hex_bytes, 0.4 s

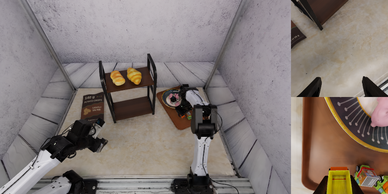R 249 828 567, 0 100 5, 80 -3 60, 29. L -245 707 328, 31 81 49, 85 0 -52, 66. Camera 886, -1 75 66, 100 1 0

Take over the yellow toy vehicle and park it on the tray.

7F77FB83B8087ED800CB78008008008008008003C1
